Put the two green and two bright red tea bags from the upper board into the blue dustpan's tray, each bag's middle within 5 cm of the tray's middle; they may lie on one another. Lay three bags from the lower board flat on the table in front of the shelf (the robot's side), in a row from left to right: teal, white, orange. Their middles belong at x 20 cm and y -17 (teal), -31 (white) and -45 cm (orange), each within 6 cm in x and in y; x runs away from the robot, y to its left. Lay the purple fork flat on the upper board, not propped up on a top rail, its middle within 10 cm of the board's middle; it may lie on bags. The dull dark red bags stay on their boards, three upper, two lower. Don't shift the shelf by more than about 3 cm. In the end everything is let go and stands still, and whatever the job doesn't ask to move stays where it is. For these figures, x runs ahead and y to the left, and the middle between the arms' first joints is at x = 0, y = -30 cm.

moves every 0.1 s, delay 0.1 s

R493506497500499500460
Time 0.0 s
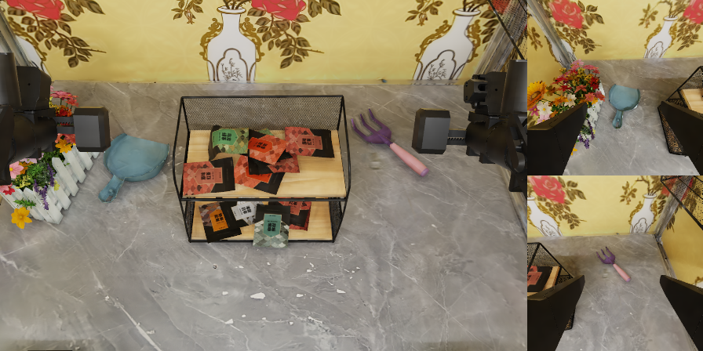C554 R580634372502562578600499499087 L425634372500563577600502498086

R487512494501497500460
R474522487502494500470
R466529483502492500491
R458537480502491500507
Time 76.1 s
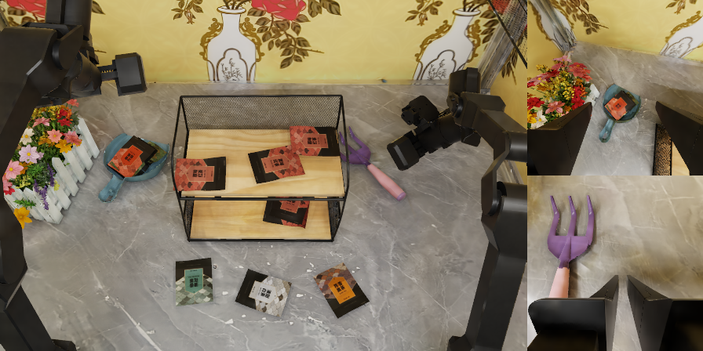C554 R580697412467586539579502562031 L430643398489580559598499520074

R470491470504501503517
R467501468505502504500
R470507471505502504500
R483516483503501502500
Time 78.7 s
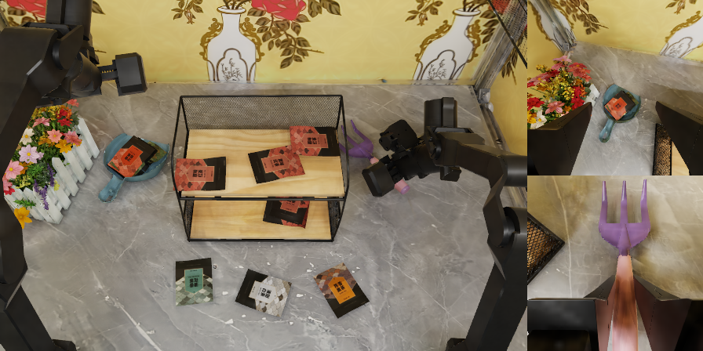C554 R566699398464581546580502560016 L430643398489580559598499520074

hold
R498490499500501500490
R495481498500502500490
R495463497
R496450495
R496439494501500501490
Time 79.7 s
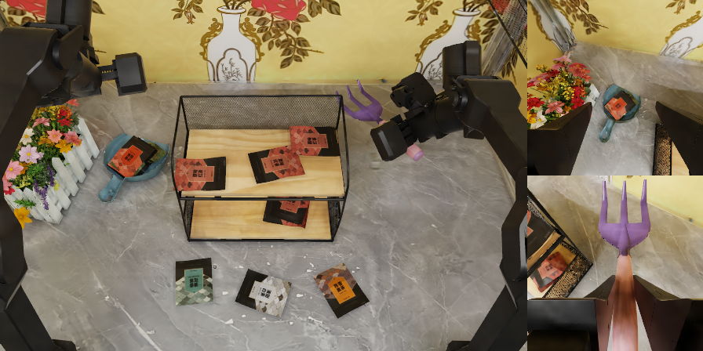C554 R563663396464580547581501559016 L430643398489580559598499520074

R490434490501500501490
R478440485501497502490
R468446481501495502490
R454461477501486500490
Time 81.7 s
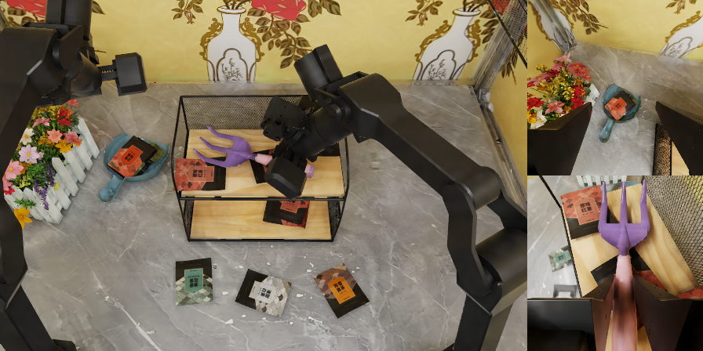C554 R505660372444581517529501596040 L430643398489580559598499520074

R500500499500500500506
hold
hold
hold
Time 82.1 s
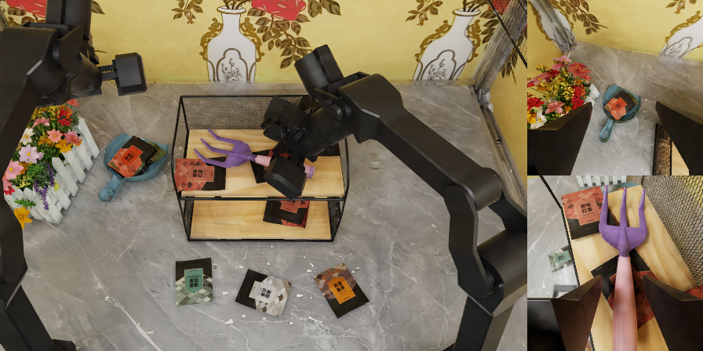C554 R505660372444581517529501596047 L430643398489580559598499520074

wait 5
R500491500
R500482501
R502466497
R506457492500501500500
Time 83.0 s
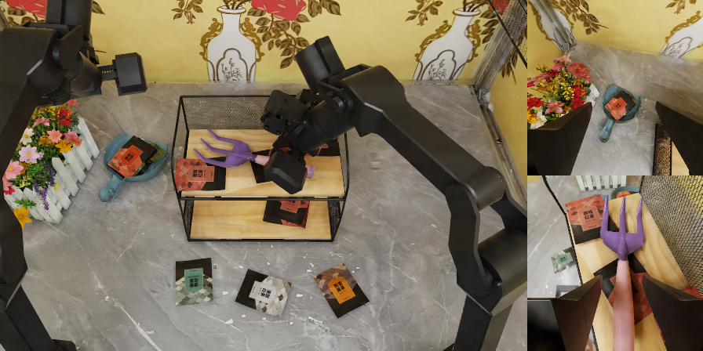C554 R505653372444581517529501596047 L430643398489580559598499520074

R517462474502509504500
R528474458503517507500
R530484454503519508500
R529486458503517507500
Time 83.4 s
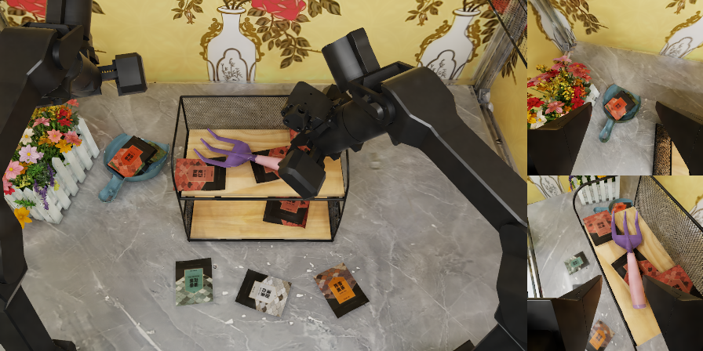C554 R514641359443576530546500589047 L430643398489580559598499520074

R521491469503512505500
R515495478502509503500
R507497490501504502500
R502499496
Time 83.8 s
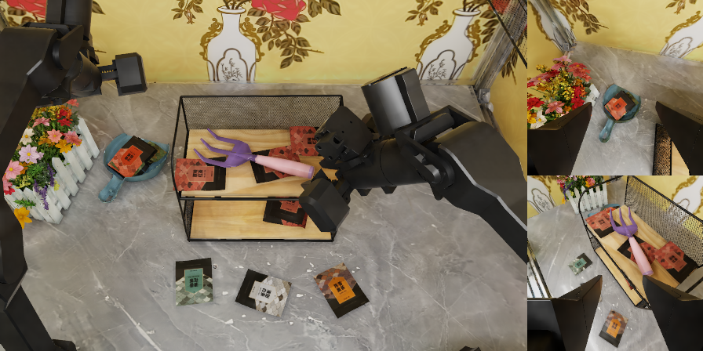C554 R520638349444573539557500582047 L430643398489580559598499520074

hold
hold
hold
hold
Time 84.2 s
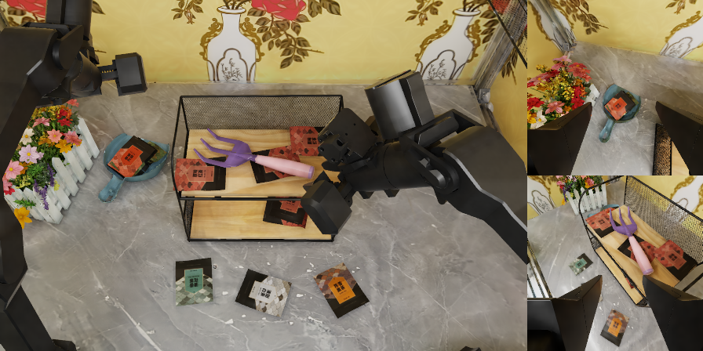C554 R521638349443572540557500582047 L430643398489580559598499520074

hold
hold
hold
hold
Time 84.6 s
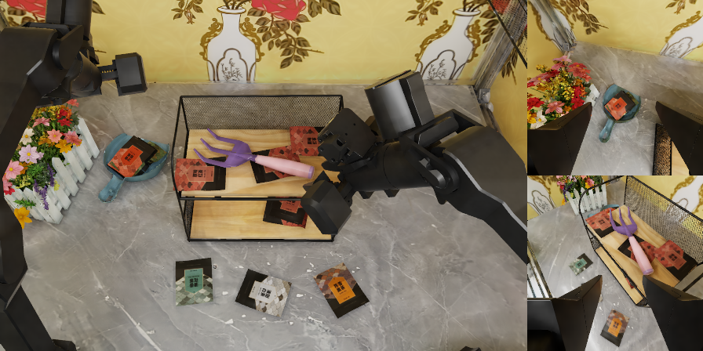C554 R521638349443572540557500582047 L430643398489580559598499520074

hold
hold
hold
hold
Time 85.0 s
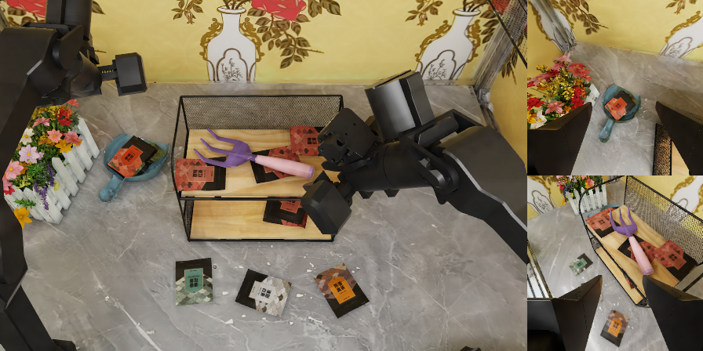C554 R521638349443572540557500582047 L430643398489580559598499520074

hold
hold
hold
hold
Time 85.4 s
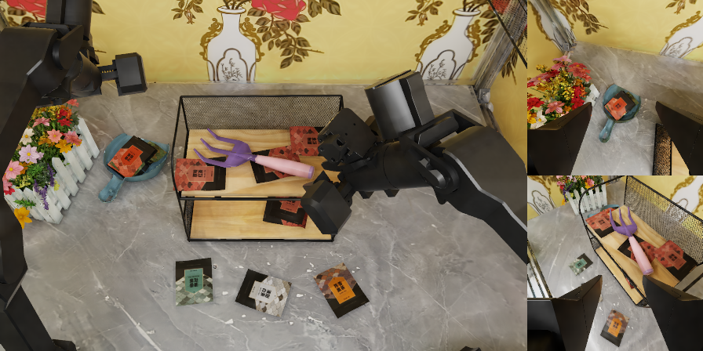C554 R521638349443572540557500582047 L430643398489580559598499520074

done
